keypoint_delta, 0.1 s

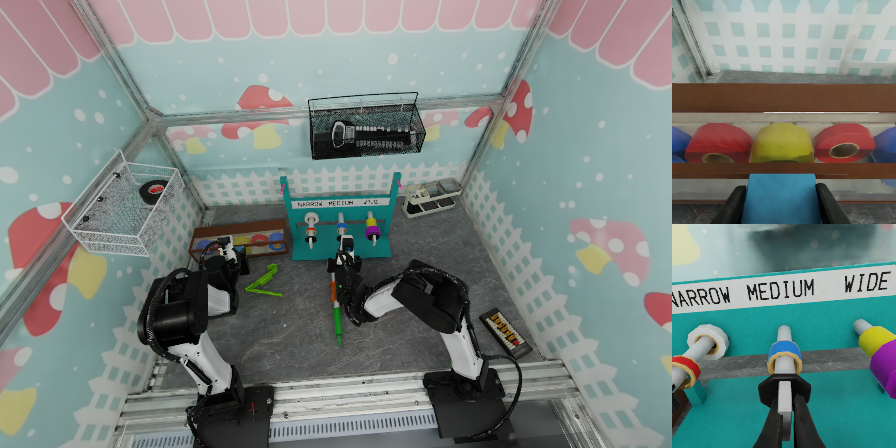R 11 702 496, -4 1 100, 99 9 4, 7. L -358 767 511, -12 31 94, 99 0 13, 44. Camera 852, -1 77 64, 100 1 0

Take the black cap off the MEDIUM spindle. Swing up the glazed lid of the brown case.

R503494500508490500488506500 L499475509496513494505513496
